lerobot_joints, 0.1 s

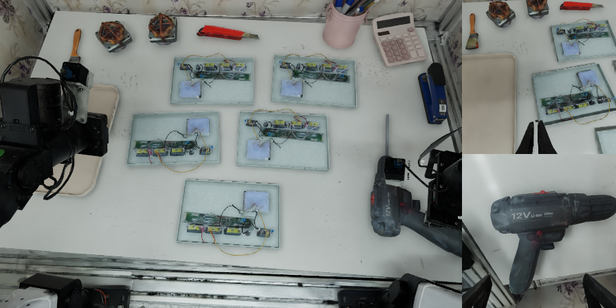R joints -20 76 56 -70 1 -92, 192 -369 116, 0 0 -100, 96 -28 0, 94. L joints -9 65 47 -28 0 0, 322 254 177, 69 -10 -72, -14 -99 0, 3. Camera 5 -5 718, 42 1 -91, 0 -100 -1
{"right_j1.pos": -20.0, "right_j2.pos": 76.2, "right_j3.pos": 55.8, "right_j4.pos": -70.3, "right_j5.pos": 0.7, "right_j6.pos": -92.0, "right_grip.pos": 99, "left_j1.pos": -8.7, "left_j2.pos": 64.8, "left_j3.pos": 46.8, "left_j4.pos": -27.5, "left_j5.pos": 0.4, "left_j6.pos": -0.4, "left_grip.pos": 3}

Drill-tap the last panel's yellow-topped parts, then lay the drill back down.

{"right_j1.pos": -19.9, "right_j2.pos": 76.3, "right_j3.pos": 56.0, "right_j4.pos": -70.4, "right_j5.pos": 1.1, "right_j6.pos": -91.7, "right_grip.pos": 100, "left_j1.pos": -8.7, "left_j2.pos": 64.8, "left_j3.pos": 46.8, "left_j4.pos": -27.5, "left_j5.pos": 0.4, "left_j6.pos": -0.4, "left_grip.pos": 3}
